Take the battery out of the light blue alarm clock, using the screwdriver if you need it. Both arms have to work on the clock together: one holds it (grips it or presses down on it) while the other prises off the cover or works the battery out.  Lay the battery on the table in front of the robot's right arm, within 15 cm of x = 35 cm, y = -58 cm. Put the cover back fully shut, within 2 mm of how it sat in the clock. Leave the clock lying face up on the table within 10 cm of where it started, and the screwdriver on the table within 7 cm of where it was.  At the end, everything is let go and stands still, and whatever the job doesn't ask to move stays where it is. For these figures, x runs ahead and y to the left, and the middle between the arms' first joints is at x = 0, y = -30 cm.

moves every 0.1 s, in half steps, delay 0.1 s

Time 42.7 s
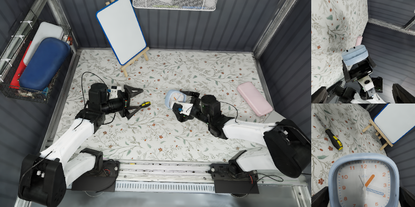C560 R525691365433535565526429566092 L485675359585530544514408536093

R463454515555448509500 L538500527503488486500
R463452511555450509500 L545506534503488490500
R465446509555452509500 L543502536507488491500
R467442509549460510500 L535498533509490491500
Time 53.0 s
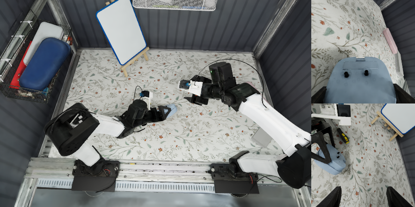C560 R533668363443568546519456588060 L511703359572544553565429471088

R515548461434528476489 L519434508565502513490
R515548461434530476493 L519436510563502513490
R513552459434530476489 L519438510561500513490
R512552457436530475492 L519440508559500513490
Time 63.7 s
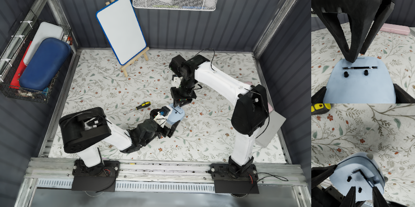C560 R524690358480597488596522518030 L520696350566526570573500431088

R514496505503562484529 L496508500
R512496505503562484508 L496506498
R512496505503564484500
R512496505505564484500
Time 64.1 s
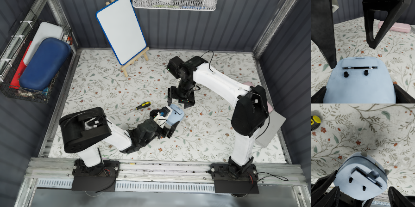C560 R524690358484598491598515491067 L520697349566527570573501431088

R512498505505564484500
R512498505505562484500
R514498505505562484500
R514500505505564484500
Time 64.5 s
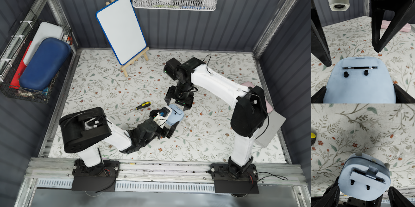C560 R523690357488599494593509464067 L519697349566527570573501431088

R514502505504564482500
R512502503502564482500
R514502505503546484500
R517502509503530488500
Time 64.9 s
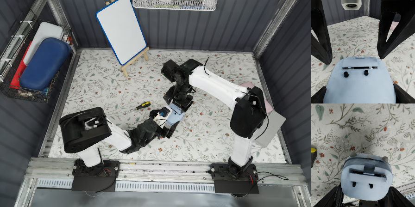C560 R523691356492600497580505440067 L519697349566527570573501431088

R519502510503518488500
R519502510503512490500
R517502509503508490500
R517502509503506490500
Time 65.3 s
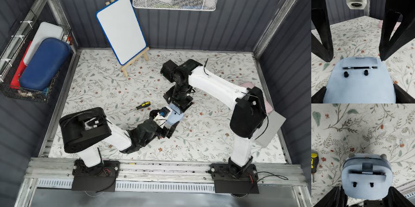C560 R523690357493600498574504433067 L519697349566527570573501431088

R515502507501504492500
R510504505501502494500
R508506503
R506506503
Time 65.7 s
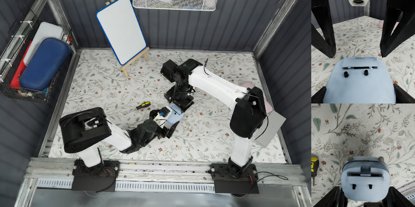C560 R524690357496600499573503432067 L519697349566527570573501431088

R504504502
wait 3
R500510496
R500516496498500498500
R499522494
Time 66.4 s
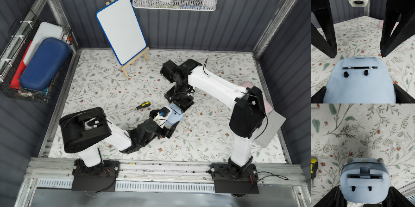C560 R525691357497600499573502432067 L519697349566527570573501431088

R498522496496502498500
R498522498
R496520500
R496520500
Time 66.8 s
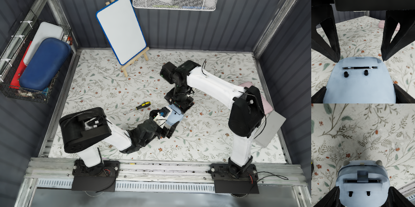C560 R525693357499600497573499432067 L519697349566527570573501431088

R498520500
R498516500
R496512500
R496508500
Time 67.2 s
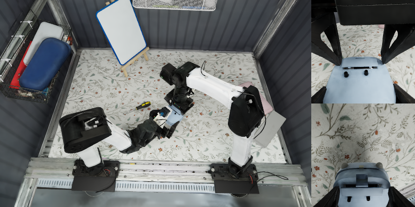C560 R525695357499600497573499432067 L519697349566527570573501431088

R496508500
R498508500500500502495
R496506500500500502495
R496502500500500502495
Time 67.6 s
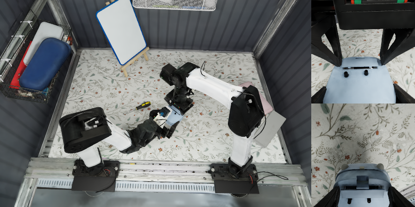C560 R525696357499600497573499432064 L519697349566527570573501431088

hold
hold
hold
R500500498500500502495
R500500498500500502495
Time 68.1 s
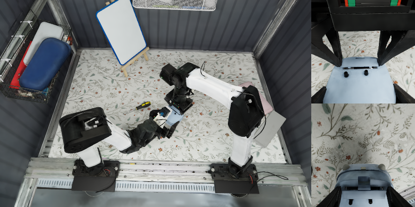C560 R525696357498600498573500432061 L519697349566527570573501431088

R500500498498500500495
R502496496498500500495 L502496502
R502496496498500500495 L502494502
R502496498 L504494500
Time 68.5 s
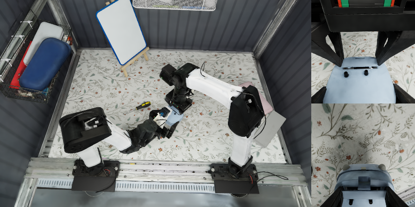C560 R524696357498600498573500431055 L519698349566528570573501431088

R502496498 L504496500
R502496498 L502494500
R500496496 L502494502
R500496498 L502496502
R502496498 L502496502
L502496500
L504496500
L502496500
L502496502
L502496502
L502496502
L502496502
L502496502
L502496502
hold
R500494500502500500495
R500490500502500500508
R500486500
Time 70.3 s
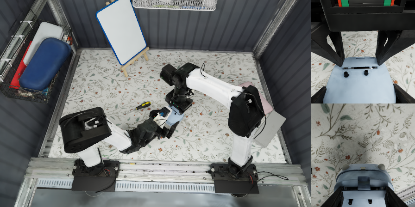C560 R525696357498600497573499431054 L519698349566528570573501431088

R500482500
R500478500
R498474500 L498506498
R498464500 L496508498
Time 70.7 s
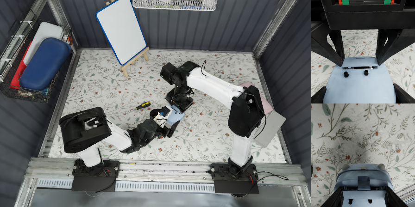C560 R525694357499600497573499431054 L520696350566526570573500431088

R496458502 L496508498
R504462506504494502500 L496510498
R515468507506488501500 L496510498
R535482511508474499500 L496508498
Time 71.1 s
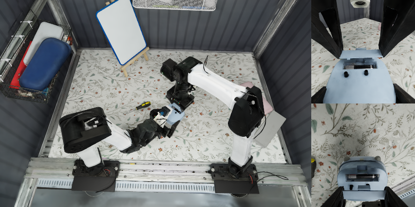C560 R526688356499600496574498433054 L520696350566526570573500431088

R550488516514462499500 L496510498
R568498520518454498500 L498508496
R574508526520448496500 L498510496
R569516534524444498500 L496508498
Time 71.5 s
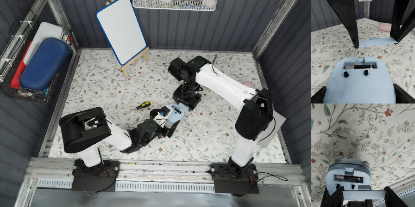C560 R534687355500600497583499444054 L520696350566526570573500431088

R566520541526442498500 L496508500
R564534541526440498500 L498506498
R562542543528438498500 L498504498
R558554545528440498500 L498504498
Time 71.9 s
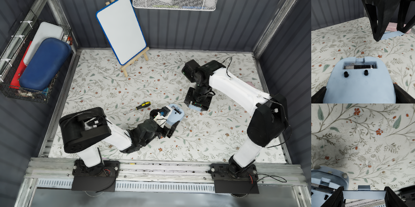C560 R546690356500600502594500466054 L520697350566527570573501431088

R554560548528442498500 L498504500
R538548549528452500500
R534550549528454500500
R536554551530454501500
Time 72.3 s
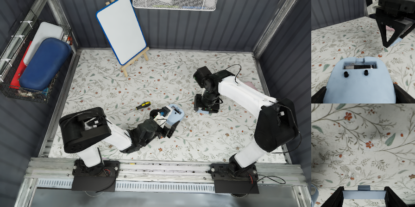C560 R556699356500600506599501489054 L520697349566527570573501431088

R536554547528460500500
R532556545526464500500
R520550548526466502500
R516546545524472502500
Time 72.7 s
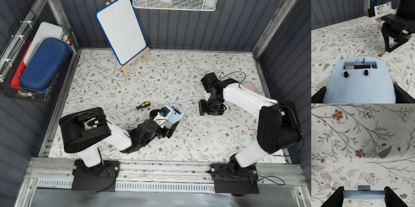C560 R563709357498600509600501506054 L519697349566527570573501431088

R508530542522480502500
R499528538518486502500
R495528535516490503500
R496532528512494503500
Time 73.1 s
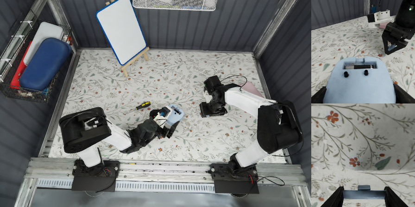C560 R565714360497599515599501515054 L519697349566527570573501431088

R498536522510496501500
R498532522508498501500
R498532520508498501500
R498530520508498501500
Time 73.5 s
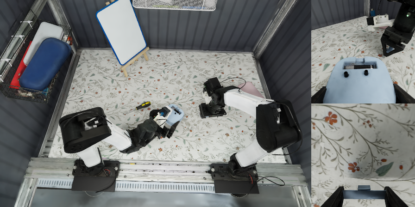C560 R565717360497599516599501516054 L519697349566527570573501431088

R498528518508498501500
R500526518506500501500
R498526518506500501500
R499524516506500499500
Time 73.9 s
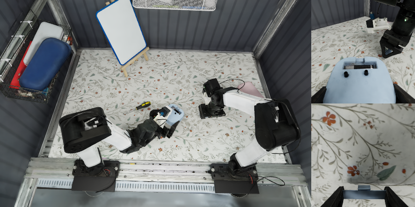C560 R565718360497599516599501516054 L520697349566527570573501431088

R499520514506500499500
R499518514506500499514
R497516514506498501510
R497516514506498501505
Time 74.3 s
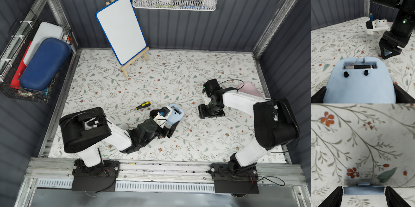C560 R565719361497599517599501516062 L520697349566527570573501431088

R497516512
R499514512
R499506512
R499502510504500502506
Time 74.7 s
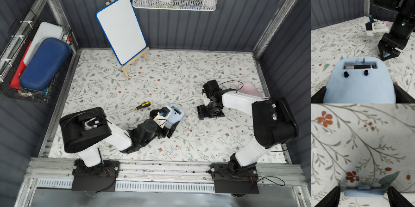C560 R565721361496598518599501517065 L520697349566527570573501431088

R501500506502500500506
hold
hold
hold
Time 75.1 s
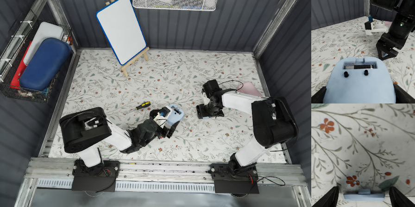C560 R565721362496598519599501517070 L520697349566527570573501431088

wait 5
R498484498 L471494509498494500490
R494468501500498502500 L443488517498488500490
R490454503502496502500 L420480523500482498490
R479444510506490505495 L414472527500482498490
R469440513509484507495 L414476525500482500490
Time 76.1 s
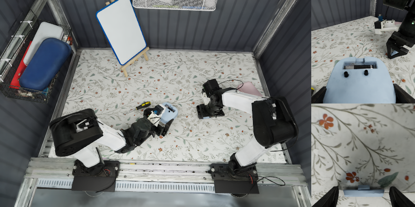C560 R565720362496598517598501517069 L511696352562527574577501436088

R461442513511480509495 L414484525498482502490
R447448513511472511495 L415490521496484504490
R437450511511466515495 L415496521495484506490
R433452514511464515495 L417496519495486506490
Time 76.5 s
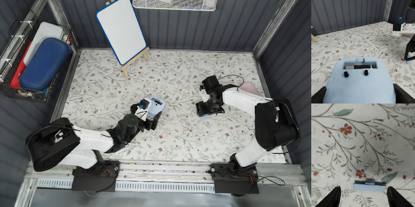C560 R561715363493598519597502526062 L496690358552524582584499446088

R429450516511462517495 L417498517495486508490
R427450516511462517495 L419502515493488509490
R427452514512460519495 L419506515493488509490
R427456512511460517495 L421508515491490509490
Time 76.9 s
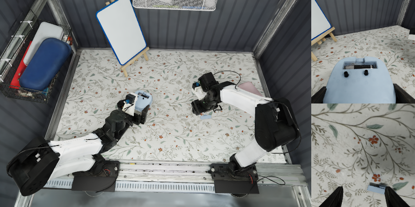C560 R553710364484597520591507542056 L481686363543522588590498457088

R427460510509460517495 L423508513491490509490
R425462510509460517495 L425506512491492509490
R425466510508460517495 L429502512491492507490
R426468508508460517500 L429500514490492505490
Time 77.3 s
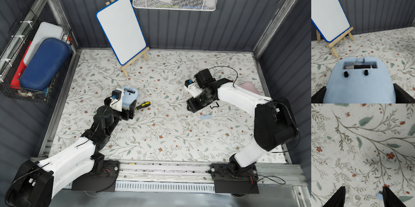C560 R544706366474595520581510557050 L465685367532524592595499468088

R424468506508460517500 L433492516492494505490
R424468506509458517500 L433480518496494502490
R422468507509458517500 L436466522500496500490
R424470506508458517500 L438458523504496500490
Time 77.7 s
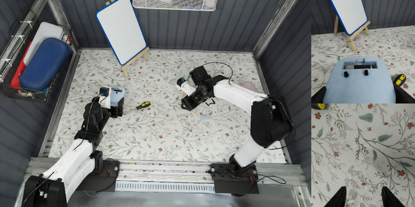C560 R536703367466592517569513571048 L450687370521530593598500479088

R424472506508458519500 L438456525504496500490
R424474504508458519500 L438458525504496502490
R424474502508458519500 L436458526504496502490
R412474503510454521500 L463464517
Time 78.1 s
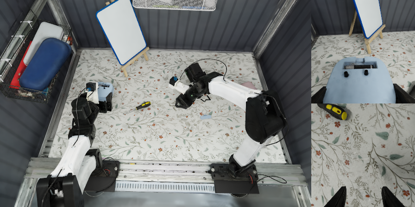C560 R527701369457589512553514584048 L435684374510530595599499489088

R404472504510448523500 L493466511506506501490
R398476505510444523500 L513468507508510501490
R396478503510442525500 L513470507506508501490
R398484501510440525500 L511470507506506501490
